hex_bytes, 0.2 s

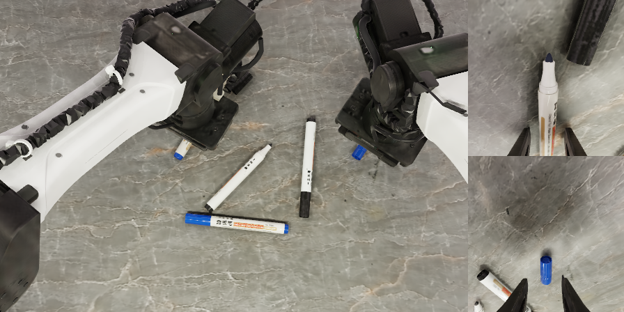R 178 712 184, 0 100 0, 83 0 -56, 35. L -53 738 208, 0 100 0, 86 0 -50, 32. Camera 751, 0 98 22, 100 0 0

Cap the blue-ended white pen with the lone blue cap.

80A8018037FD8088009DA800800800800800800AF0
